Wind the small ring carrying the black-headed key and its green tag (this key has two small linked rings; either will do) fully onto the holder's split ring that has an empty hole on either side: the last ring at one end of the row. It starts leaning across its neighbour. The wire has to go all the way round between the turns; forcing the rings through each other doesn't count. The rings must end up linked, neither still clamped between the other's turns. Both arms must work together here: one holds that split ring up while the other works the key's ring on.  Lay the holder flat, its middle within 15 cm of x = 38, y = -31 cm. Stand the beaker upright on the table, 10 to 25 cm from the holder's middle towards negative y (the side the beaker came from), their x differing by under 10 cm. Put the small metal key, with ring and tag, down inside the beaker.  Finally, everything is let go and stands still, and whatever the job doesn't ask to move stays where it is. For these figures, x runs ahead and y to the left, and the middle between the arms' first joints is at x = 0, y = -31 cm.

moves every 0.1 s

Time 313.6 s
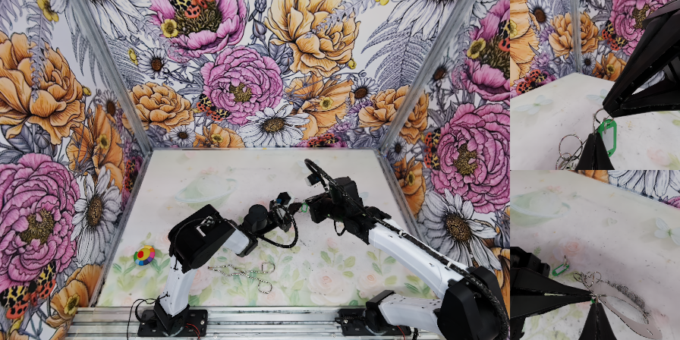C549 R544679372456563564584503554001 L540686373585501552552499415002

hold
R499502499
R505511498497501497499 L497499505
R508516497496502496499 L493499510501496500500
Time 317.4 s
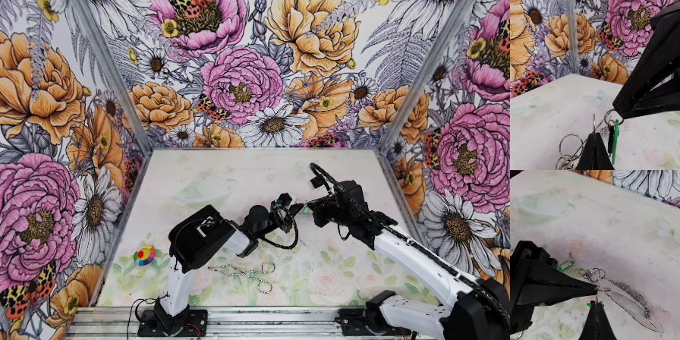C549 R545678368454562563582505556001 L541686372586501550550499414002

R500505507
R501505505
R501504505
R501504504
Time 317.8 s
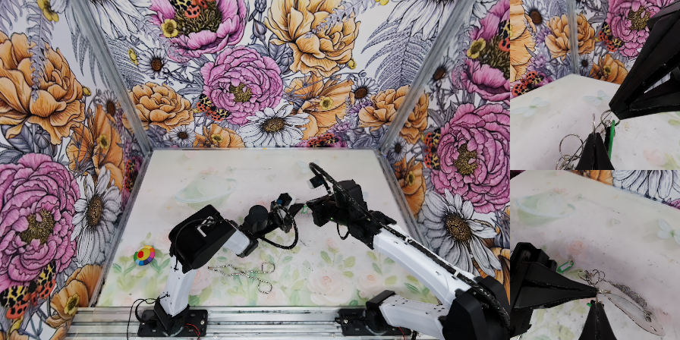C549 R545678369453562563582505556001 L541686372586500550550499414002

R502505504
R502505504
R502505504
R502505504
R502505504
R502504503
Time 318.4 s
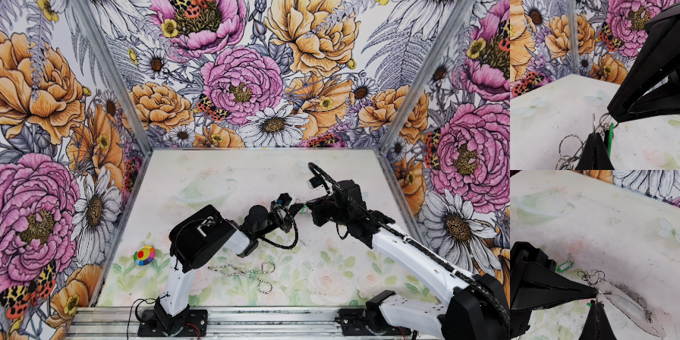C549 R545680369454563563583505556001 L541686372586500550550499414002

R502502502
R502499502
R502499502
R502499502
R502499502
R502499502
hold
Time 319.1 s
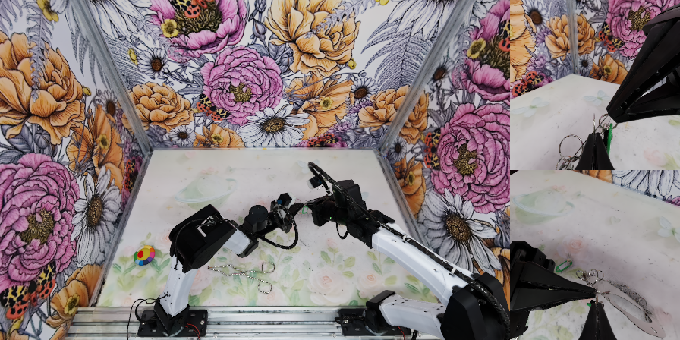C549 R545680369454563563583505556001 L541686372586500550550499414002

hold
hold
hold
hold
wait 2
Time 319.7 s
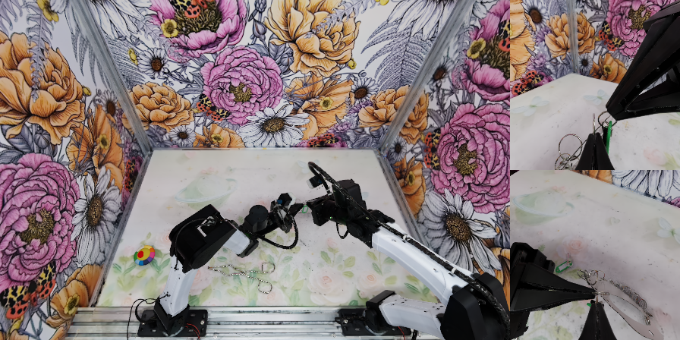C549 R545679370454563563583504556001 L541686372586501550550499414002

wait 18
R500501500
R501502500
hold
hold
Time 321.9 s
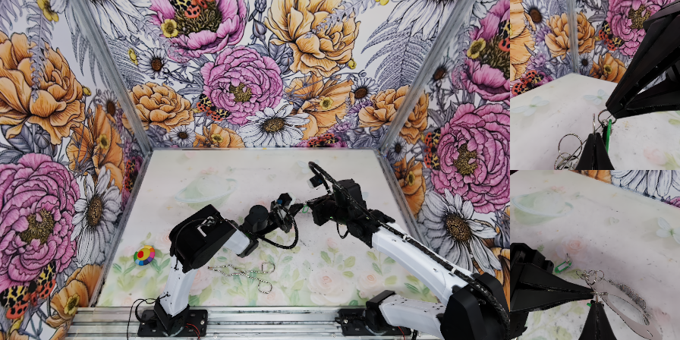C549 R546680370454563563583504556001 L541686372586501550550499414002

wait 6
R500502499
R500502499
R500502499
R500502499
R500502499
R500502498
R500502499
R500502499
R500502499
R500502499
R500502498
R500502499
R500502499
R500502499
R500502499
R500502499
R500502499
R500502499
R500502499
R500502499
hold
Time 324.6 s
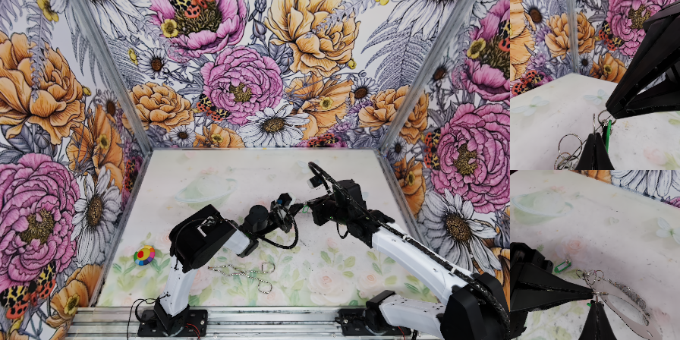C549 R546680370454563563583504556001 L541686372586501550550499414002

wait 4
R500501500
hold
hold
L500500499
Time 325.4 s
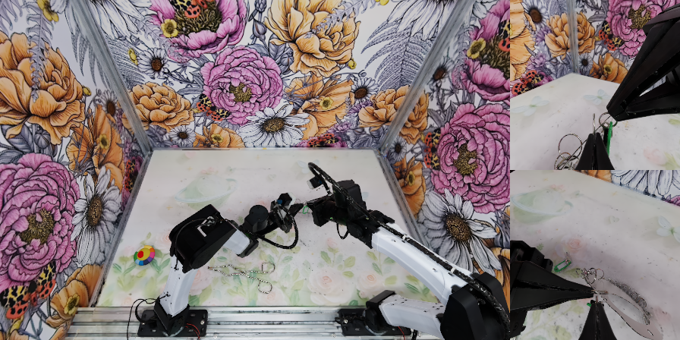C549 R546680370455563563583504556001 L541686372586501551551499414002

L501500498
L501500498
L502500497
L502500497
L502500497
L502500497
L502500497
L501500498
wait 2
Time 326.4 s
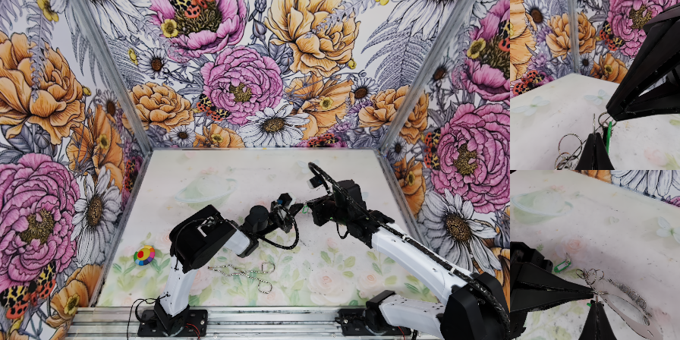C549 R546680370454563563583504556001 L541686372586501551551499414002

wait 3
L500500498500501501500
R500499500 L501500497
R500498500 L502500496500502501500
R500498500 L503500496
R500498500 L503500496
R501498500 L503500495
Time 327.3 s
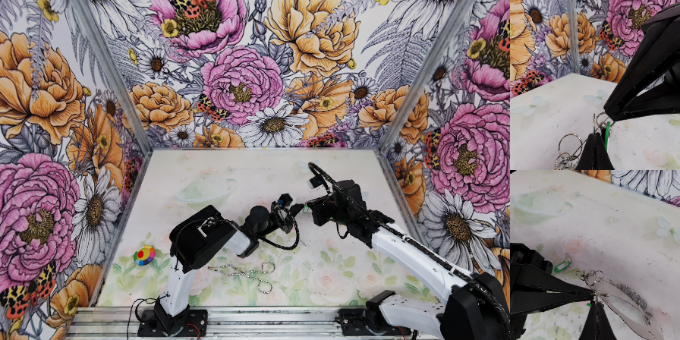C549 R546680370454563563583504556001 L542686372586501551551499414002

R501498501 L503500495
R502498501 L503500495
R503498502 L503500495500503500500
R504498502 L503500495
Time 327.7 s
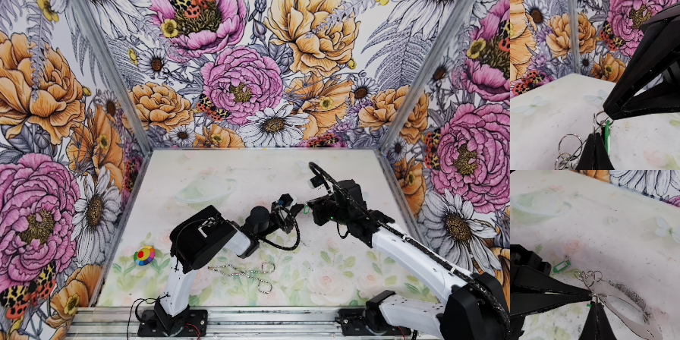C549 R546680370455563564583504555001 L542686372586501552552499414002

R503498502 L503500495
R503498501 L503500495
R503498502 L503500495
R504498502 L503500495
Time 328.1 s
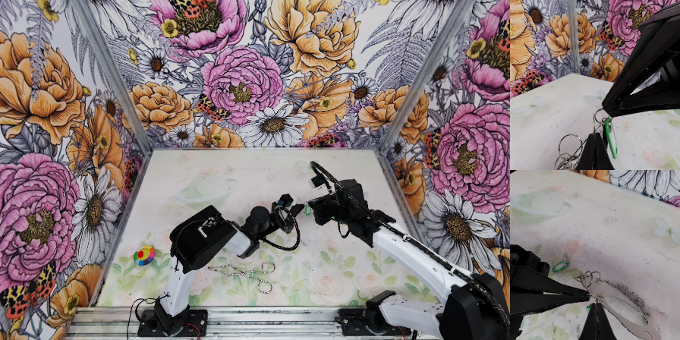C549 R547680371454563563583504556001 L542686372586501551551499414002

R504498503 L502500496
R504498503 L502500496
R504498502 L502500496
R504498503 L502500496
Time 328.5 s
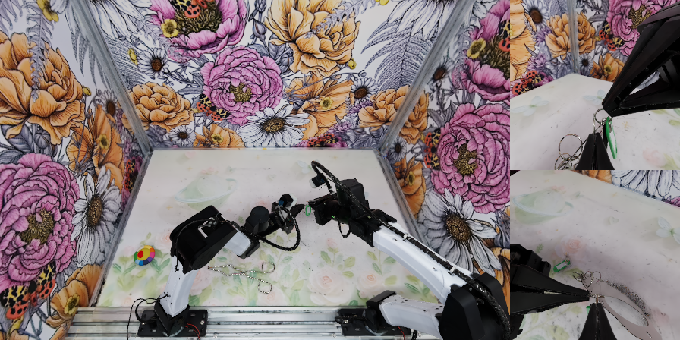C549 R547680371453563562582505557001 L542686372586501551551499414002

R504498502 L502500496
R504498503 L502500496
R503498503 L502500496
R503498502 L502500496
R503498503 L502500496
R503498503 L502500497
R503498503 L502500497
R503497503 L502499497
R503497503 L502499497
R503497503 L502499497
R503497503 L502499497
R503497504 L502499497
R503497504 L502499498
R503497504 L502499498
R503496504 L501499498
R503496504 L501498498
R503496504 L501498498
R503496504 L501498499
R503496504 L501498499
R503496504 L501498499
R502496504 L501498499
R502496504 L501498499
R502496504 L501498499
R504496505500502501499 L501498499
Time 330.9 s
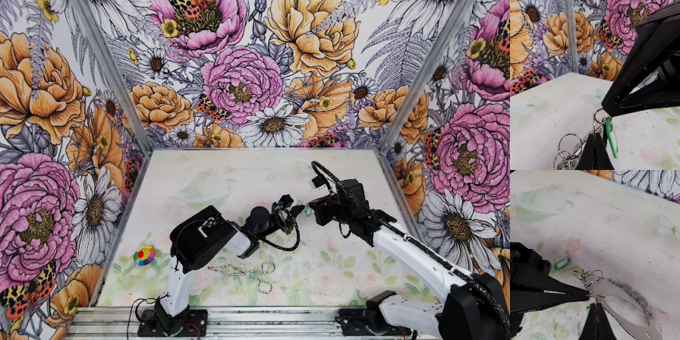C549 R547681370453564561582506557001 L542687371587502550550499413002

R505496506499502503499 L501498499
R506497507498502504499 L501498499
R507497507498502505499 L501498500
R508497508498503505499 L501498500
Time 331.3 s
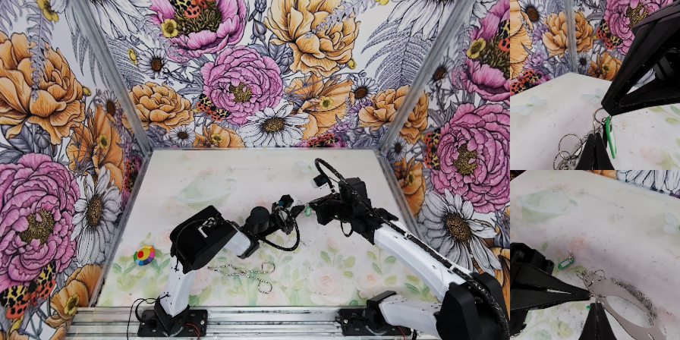C549 R547681370449563558580511559001 L542687371587502550550499413002

R509497509498504505499 L501498500
R510498510498504505499 L501498500
R511498510498505505499 L500498500
R510498510499506504499 L501498500
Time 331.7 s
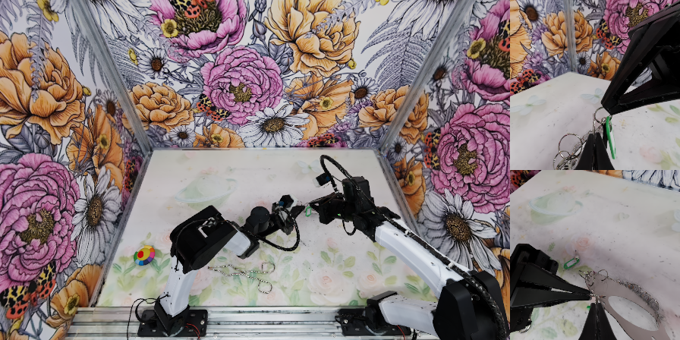C549 R548681370444562554578518560001 L543687371587502549549499413002

R510497510500506502499 L500497500
R510497511501507500499 L500497500
R510497511502507499499 L500498501
R510497511502507499499 L500497501
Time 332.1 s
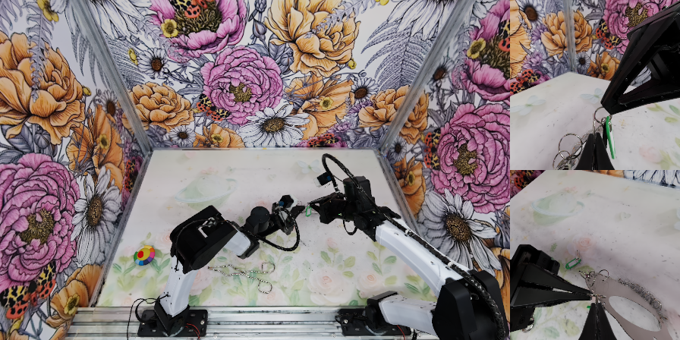C549 R548681370443562554578520560001 L543687371587502549549499413002

R510497511502507499499 L500498501
R509497511502507499499 L500498501
R509497511502507499499 L500497501
R511498512502504500499 L500497501
R513498513502500502499 L500497501
R514498513502497503499 L500497501
R515498514503496503499 L500497501
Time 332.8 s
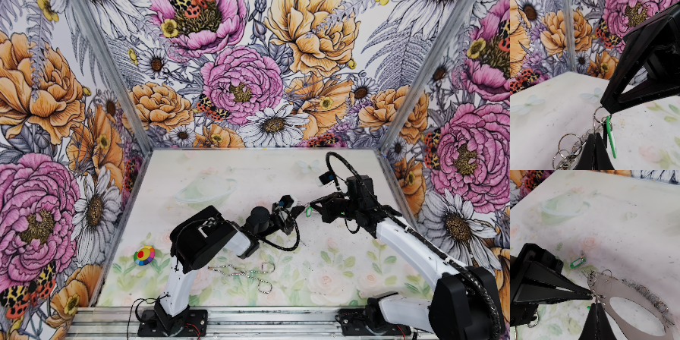C549 R548681370436560549573526564001 L543687370587502549549499413002

R516498515504496502499 L500497501
R517498516504496501499 L500497501
R517498516503504499499 L500497502
R516498515502512497499 L500497502
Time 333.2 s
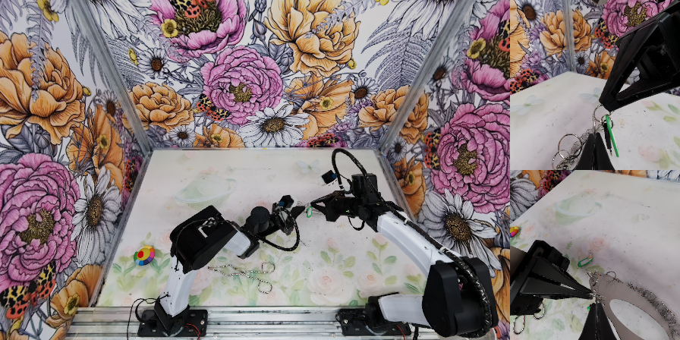C549 R549681370429556542565531569001 L543687370587502549549499413002

R516498515501519495499 L499496502
R517498516500523494499 L499497502
R517499516500525493499 L500496502
R518499516500526493499 L500497502
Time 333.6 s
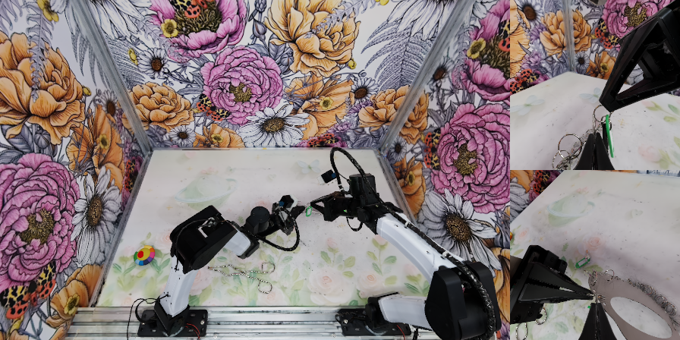C549 R549681370434559546572533561001 L543687370587502549549499413002

R519500516500527494499 L500497502
R519500516500528494499 L500497501
R520500517500529494499 L500497501
R521500517500529493499 L500497501
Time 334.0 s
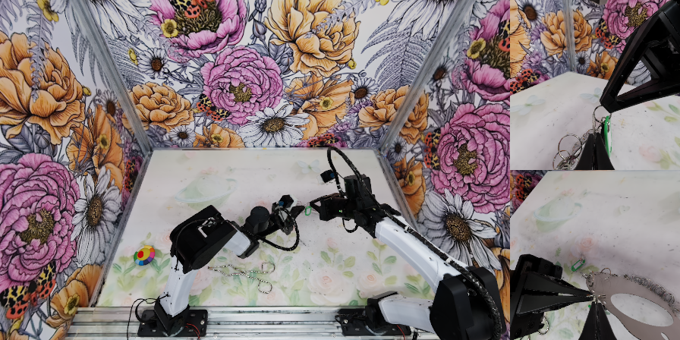C549 R548681370442563552581534549001 L542687371587502549549499413002

R521500517502525494499 L500497501
R522500516503520494499 L501496500
R522499516504517494499 L501495500
R522499516505515494499 L501495500
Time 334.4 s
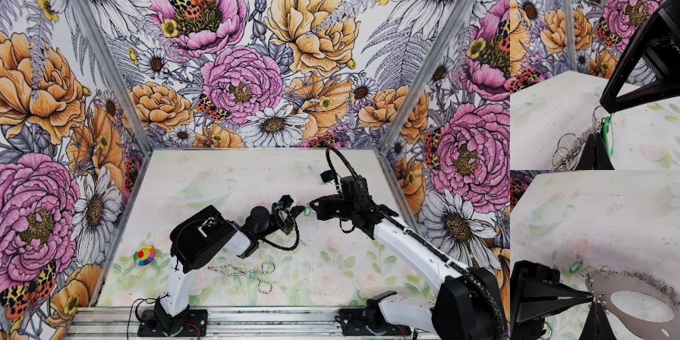C549 R548682370446565554584535542001 L542688371587503549549498413002

R522499516505515494499 L501495500
R522499516505514494499 L501494500
R522498516506514494499 L501495500
R522498516506514493499 L501495500
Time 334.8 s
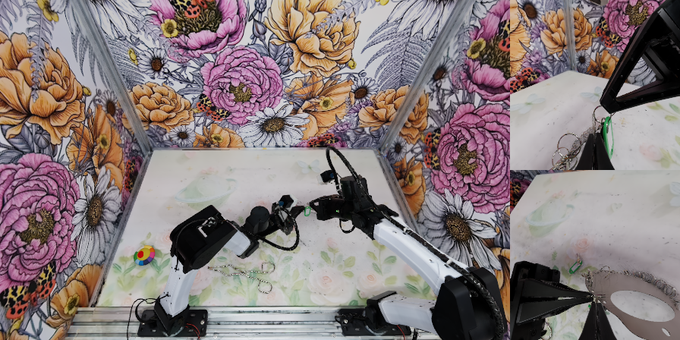C549 R548682370446565554584535541001 L542688371587503549549498413002

R522499515504517494499 L501495500
R521499515502520494499 L501495500
R521499514500522495499 L501494500
R520498514499524495499 L501494500
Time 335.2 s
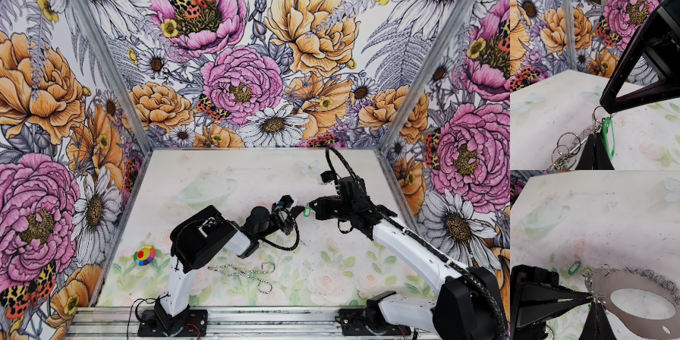C549 R548682370450566555586536535001 L542688371587503549549498413002

R520497513499524496499 L501493500
R519498513498524496499 L501493500
R519498513498524496499 L501492500
R519498512497524496499 L501492500
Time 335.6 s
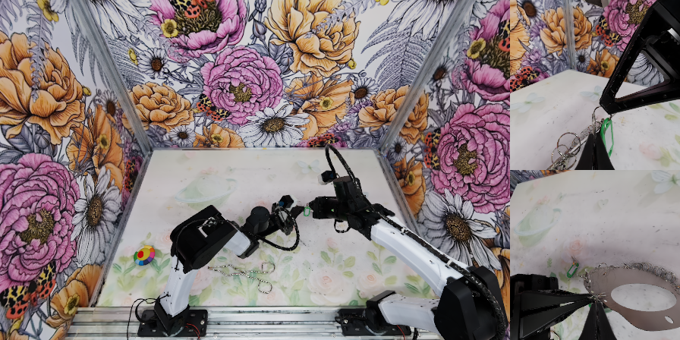C549 R548682370456569557590538523001 L542688371587503549549498413002

R518498512497523497499 L501493500
R518499512497523497499 L501492500
R518499511497523497499 L501492500
R517499511497523497499 L501493500
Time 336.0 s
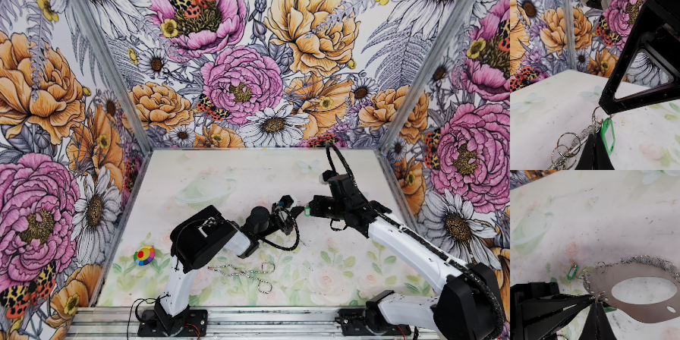C549 R547682370462573557591540510001 L542688371587503549549498413002

R517499511499520496499 L501492500
R518499511501516495499 L501493500
R518500511502513495499 L501493500
R518499511503512495499 L501492500
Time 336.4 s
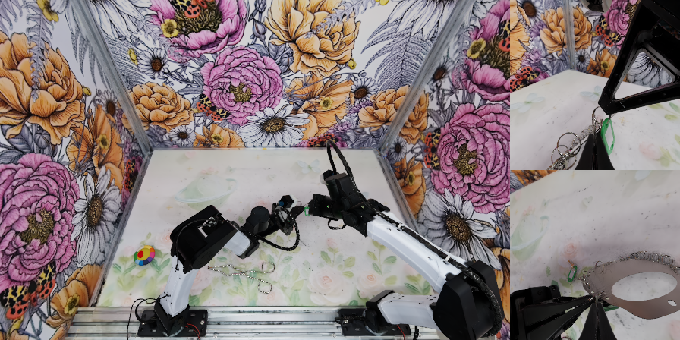C549 R547682370464574557591541504001 L542688371587503549549498413002

R518500511503511494499 L501492500
R518499511503511494499 L500493500
R518499511504511494499 L501492500
R517499511504511494499 L501492500
